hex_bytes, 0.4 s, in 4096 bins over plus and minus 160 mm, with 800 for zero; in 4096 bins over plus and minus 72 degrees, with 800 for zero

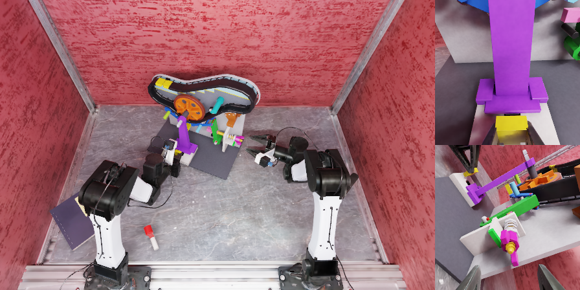R 156 854 598, -93 1 37, 16 -89 42, 55. L -138 907 576, 36 35 86, 92 -1 -38, 25. Camera 962, 2 82 57, 100 -3 0

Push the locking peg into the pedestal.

80080080080080080068D7A480C84C8048027FEFFF
